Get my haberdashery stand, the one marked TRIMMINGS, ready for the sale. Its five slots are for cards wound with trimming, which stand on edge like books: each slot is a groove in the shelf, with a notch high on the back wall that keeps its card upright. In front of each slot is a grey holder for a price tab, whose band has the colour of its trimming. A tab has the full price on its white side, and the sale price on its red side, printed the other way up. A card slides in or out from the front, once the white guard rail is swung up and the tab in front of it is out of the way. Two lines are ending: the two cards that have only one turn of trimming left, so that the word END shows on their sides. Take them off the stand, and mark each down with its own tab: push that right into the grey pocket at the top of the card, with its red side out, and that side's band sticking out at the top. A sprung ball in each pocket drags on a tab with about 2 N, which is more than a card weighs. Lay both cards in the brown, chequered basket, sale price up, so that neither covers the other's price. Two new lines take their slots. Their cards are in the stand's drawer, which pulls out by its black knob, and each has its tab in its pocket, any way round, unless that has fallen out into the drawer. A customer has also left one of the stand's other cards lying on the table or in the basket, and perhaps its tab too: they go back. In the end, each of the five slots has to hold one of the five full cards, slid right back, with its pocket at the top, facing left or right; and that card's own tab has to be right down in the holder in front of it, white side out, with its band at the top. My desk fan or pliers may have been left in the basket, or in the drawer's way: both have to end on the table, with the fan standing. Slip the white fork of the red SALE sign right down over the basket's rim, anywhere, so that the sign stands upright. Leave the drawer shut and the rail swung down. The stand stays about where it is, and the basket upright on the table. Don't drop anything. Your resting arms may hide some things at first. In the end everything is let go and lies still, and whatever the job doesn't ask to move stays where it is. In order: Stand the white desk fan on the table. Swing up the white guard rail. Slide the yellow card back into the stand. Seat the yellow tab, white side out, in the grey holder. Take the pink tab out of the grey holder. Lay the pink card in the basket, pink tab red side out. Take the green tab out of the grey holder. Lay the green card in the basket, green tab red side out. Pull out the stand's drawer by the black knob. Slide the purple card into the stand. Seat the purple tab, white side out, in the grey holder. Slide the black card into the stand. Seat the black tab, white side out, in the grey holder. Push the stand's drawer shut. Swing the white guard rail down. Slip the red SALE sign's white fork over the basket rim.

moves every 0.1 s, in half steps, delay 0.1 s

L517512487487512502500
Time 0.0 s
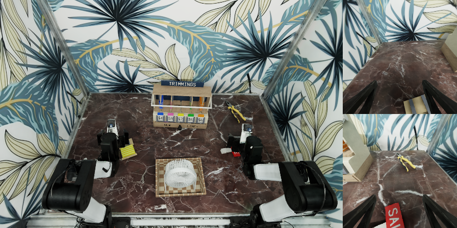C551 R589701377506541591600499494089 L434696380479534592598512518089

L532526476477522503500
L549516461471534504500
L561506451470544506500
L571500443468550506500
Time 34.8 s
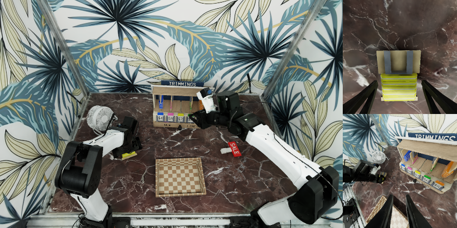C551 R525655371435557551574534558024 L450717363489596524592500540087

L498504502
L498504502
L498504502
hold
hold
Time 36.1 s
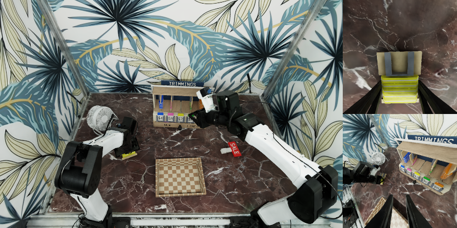C551 R525655372435555552575533558024 L450718364490596525592500540066

R483522511 L498472487494500501492
R488510508 L512446500505504497490
R489504506 L527422518518508493490
R489504506 L529420526522508492490
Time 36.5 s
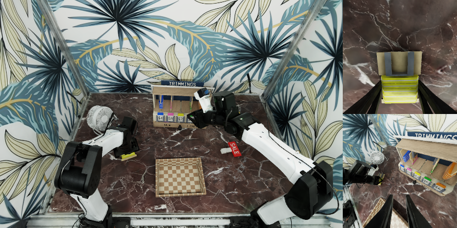C551 R523658374436557551575533558024 L450715361490597521592501539066

R489504506 L547418538535514487490
R491504504 L565426540540522482490
R495500505 L580428537547528479490
R497494504 L588430537552530478490
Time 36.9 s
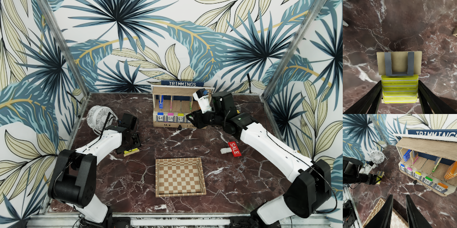C551 R522659374436558550575533557024 L456706365499593536594489532066

R497490504 L590428539554530476490
R498492502 L591424543556530477490
L591416545558530475490
L591412545560530476490
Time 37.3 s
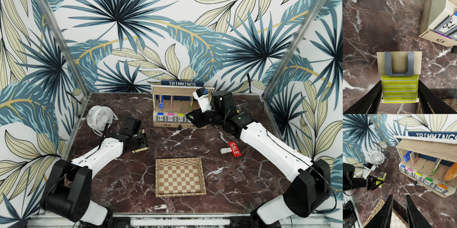C551 R522658374435557551575533558024 L467702367511586550596477517066

L593406546561530474490
L593402544563530472490
L594398542563532472490
L594394538565532471490
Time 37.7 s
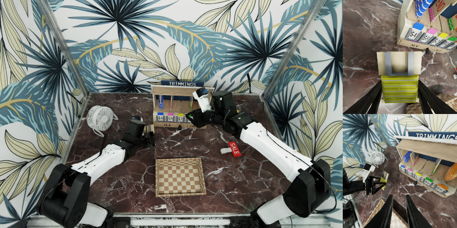C551 R522658374435557551575533558024 L479696370528570565594465497066

L594388538567532471490
L595384536568532469490
L596384532568532469490
L594390530567532471490
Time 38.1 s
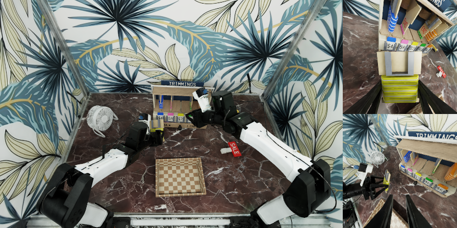C551 R522658374435557551575533558024 L489688374543553573588459478066

L591394523565532473490
L584394517563530472490
L569398512556526475490
L560404506550524478490
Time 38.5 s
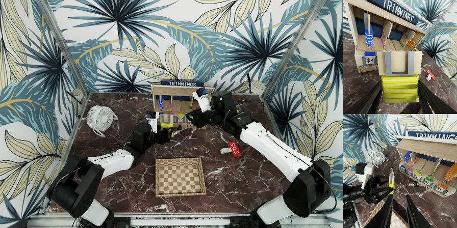C551 R522658374435557551575533558024 L500683377557533576580457458066

L553412503545520479490
L551418502541520480490
L547422501539518481490
L541422500536514485490
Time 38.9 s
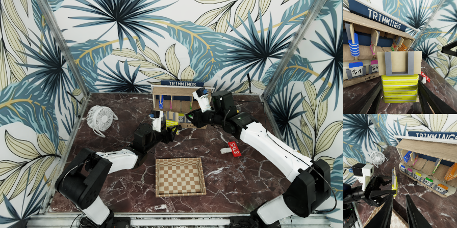C551 R522658374435557551575533558024 L506680378564521574574458448066

L536426501531512486490
L534430503529510488490
L534438505527510487490
L531444506525510489490
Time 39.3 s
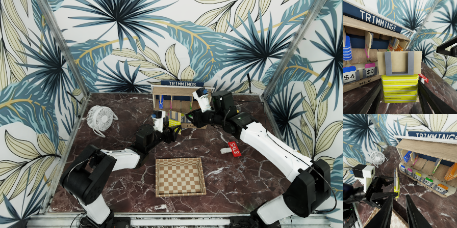C551 R522658374435557551575533558024 L509679379567516573571459443066

L530442504522508490490
L524436501522508490490
L522432501523506488490
L520436500522506490490
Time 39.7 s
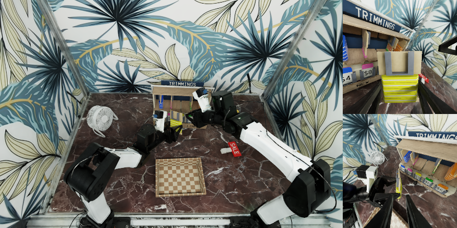C551 R522658374435557551575533558024 L510680379568516572571459442066

L518436500522506490490
L518436500522506490490
L516442499520506490490
L510456500514504493490
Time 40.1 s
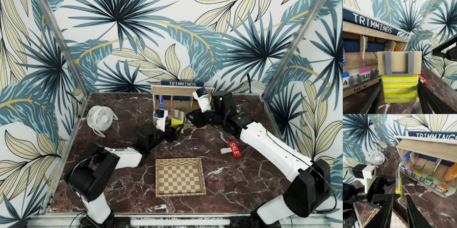C551 R522658374435557551575533558024 L512675379570510571568461438066

L504474499509502496490
L500488498
L498494498
hold
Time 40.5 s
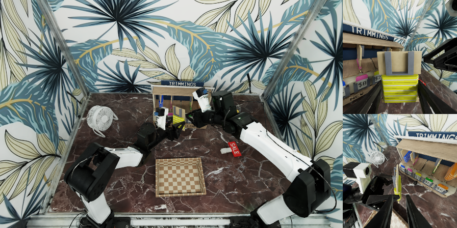C551 R522658374435557551575533558024 L513672379571506571567462436066

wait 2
R497502504
R495502505504500501500
R486504509504498501500
R481502512506498501500 L498504500
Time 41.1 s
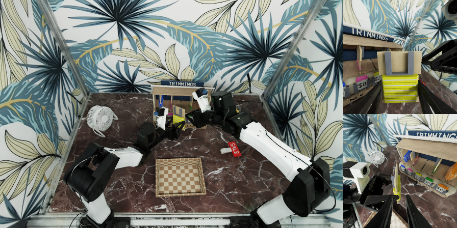C551 R522658374435557551575533558024 L513671379571505571567462436066

R483504513506498501500 L498508500
R485500513506498501500 L500508500
R485494513508498502500 L500508500
R483494513508498502500 L500508500
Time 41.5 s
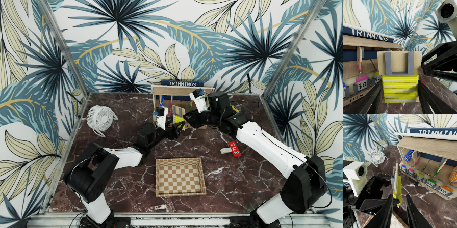C551 R519661375435557550574533559024 L513671379571505571567462436066

R485492511508498502500 L500508500
R488492510506498501500 L500508500
R490490510506498501500 L500506500
R492488511506498501500 L500506500
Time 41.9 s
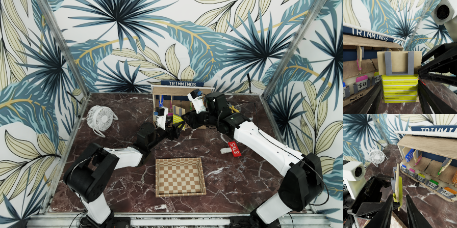C551 R517662376435558549574533559024 L513671379571505571567462436065

R494486509508498502500 L500506500
R494484507508498502500 L500504500
R496484507508498502500 L500504500
R497484505506498501500
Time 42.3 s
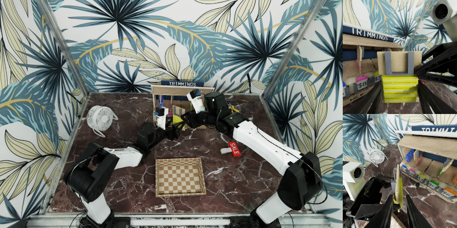C551 R517663376435557549573533559024 L513671379571505571567462436065

R497486505506498501500
R497490504 L500504500
hold
hold
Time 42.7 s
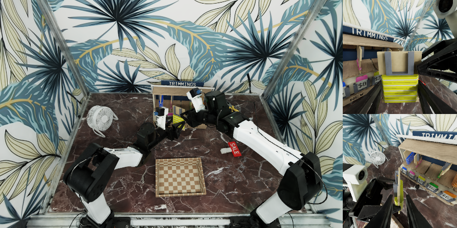C551 R517661377434556550573531561024 L513671379571505571567462436065

hold
hold
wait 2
R500502500500500500476
R500502500500500500476
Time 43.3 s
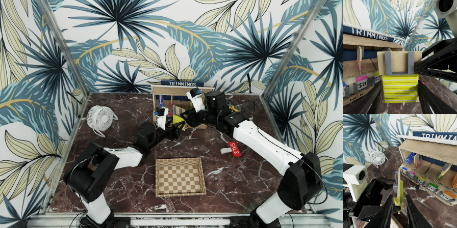C551 R517661377434556550573531561016 L513671379571505571567462436065

R500502500500500500492
hold
hold
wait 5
L498502500498500500523
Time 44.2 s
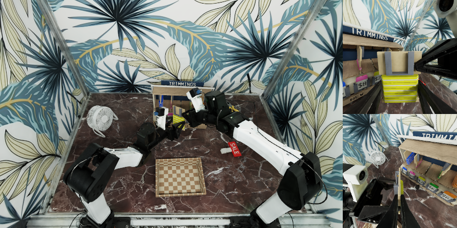C551 R517661377434556550573531561004 L513671379570506571567462436065

L498502500498500500523
L500502500498500500516
hold
hold
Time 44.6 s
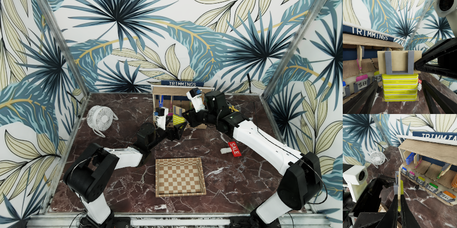C551 R517661377434556551573531561004 L513672379570506571567462436087

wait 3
R509502506498498502497 L491500492
R516502511500494502497 L483500484
R541504508500490500497 L485498485
R567506504500490500497 L490486490
R558504496500490502497 L495478495505500497500
R562496484500490502497 L493488505504492503500
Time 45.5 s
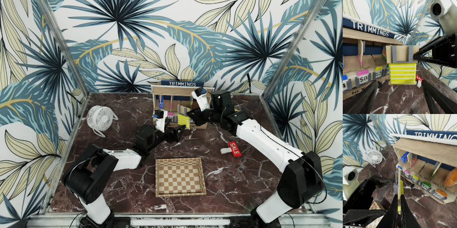C551 R526665381435558550574531560004 L512674377571508570567461437087

R566480479503488505497 L489496512505482507500
R571474474503488505497 L486500520504476511500
R580478478503492505497 L488504526503468517500
R578484479501492504497 L493508533502464521500
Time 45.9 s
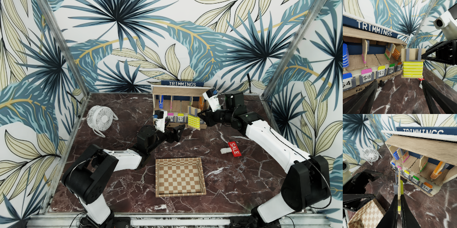C551 R536665382435557550573530561004 L511676378566511575572463442087

R566490477499492504497 L496506538504464521500
R557490481497494504497 L494510548505458526500
R548488483498498502497 L489526553502452529500
R526484481 L489532553499448533460
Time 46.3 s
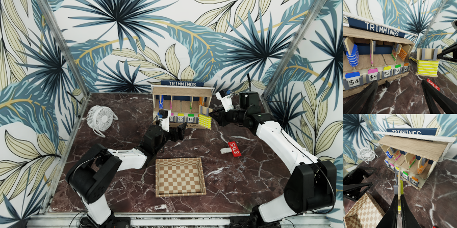C551 R549666383436557552574530559004 L512678382552516584583470454087

R510482480499494504497 L487532552499446535460
R497478477501492504497 L488528551499446535477
R495478476501494506497 L488528549499446535500
R496480479499494506497 L491528543497450532500
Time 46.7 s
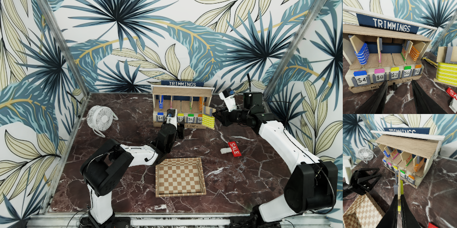C551 R552666383436557552575530559004 L514683389530523593595482474046

R496480479499494506497 L493528542497452532500
R497482483499496504497 L496524538499462526500
R498488489 L495520534500472520500
R499494496 L494516527501480516500
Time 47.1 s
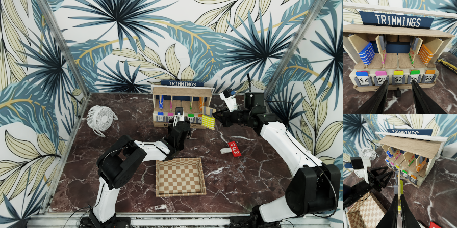C551 R551664381434556550573531561004 L516687395510526596599493492046

L497510524502486513500
L500504520502490511500
R501498504 L500504518501492506500
R501498504 L500506518501494506500
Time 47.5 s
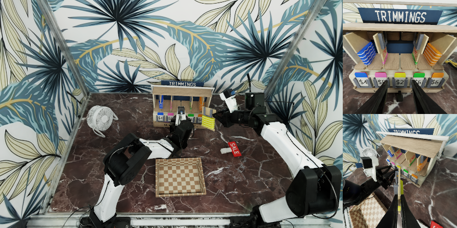C551 R551664380434556550573532561004 L517689398504526596600497497046

R501496504 L500506520501496504500
R501496504 L499508522
R501496504 L498504518
R501498504 L499500514
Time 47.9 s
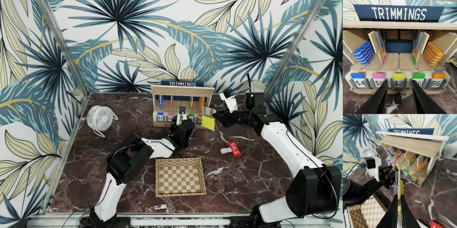C551 R551664380434556550573532561004 L518691400503526596600498497046

L498496510
L498496512
L498496512
L498496512
L496498509
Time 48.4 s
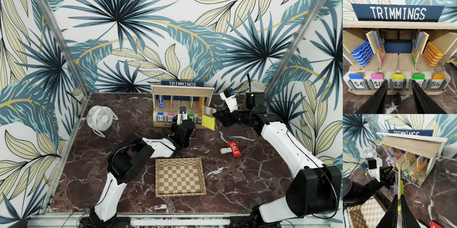C551 R551664380434556550573532561004 L518690400503526597600498497046

L493500505
L493502503
L496502501
L498502502
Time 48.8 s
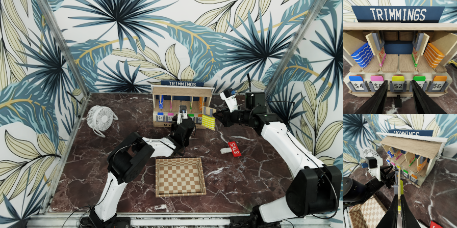C551 R551664380434556550573532561004 L518690401502526597600499498046

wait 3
L498502498498502500500
L497504493
L496508499498504502500
L497510504
L497510505
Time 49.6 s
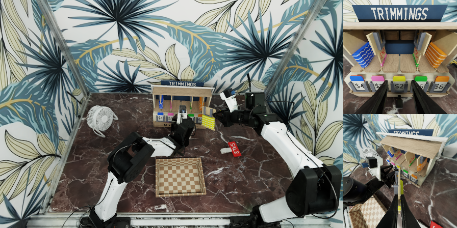C551 R551664380434556550573532561004 L517691401501526597600500499046

L501510506
L505510503498506500500
L508508500498506500500
L511504498498506498500
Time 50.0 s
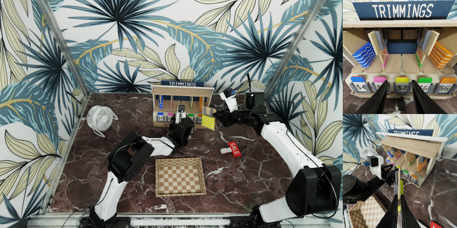C551 R551664380434556550573532561004 L516692403501526596600501499046

L511502498
L511502498
L509502498
L508502500
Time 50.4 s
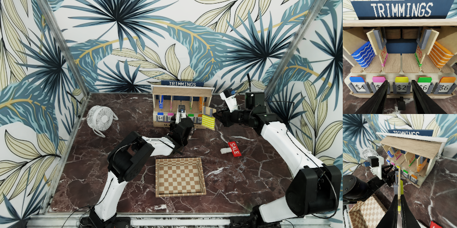C551 R551664380434556550573532561004 L516692403501527596600500498046

L506500499
hold
hold
hold
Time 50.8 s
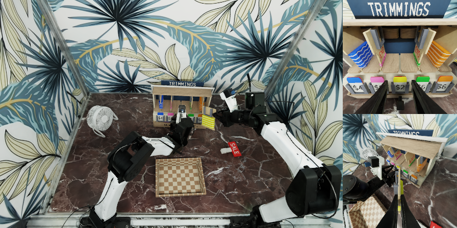C551 R551664380434556550573532561004 L517692403503527596600500497046

hold
L500500502
L501500506
L502504513502500498500
L503508517
L499510516
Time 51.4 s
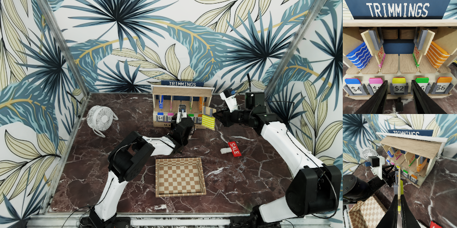C551 R551664380434556550573532561004 L518692403504527596600499496046

L499506516504500499500
L498500518
L500498518506500499500
L499498516
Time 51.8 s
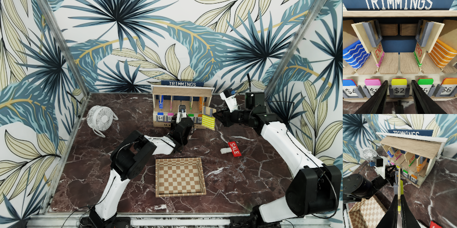C551 R551664380434556550573532561004 L517695405504527596600499496046

L497498514
L498496510
L498494508
L499494506
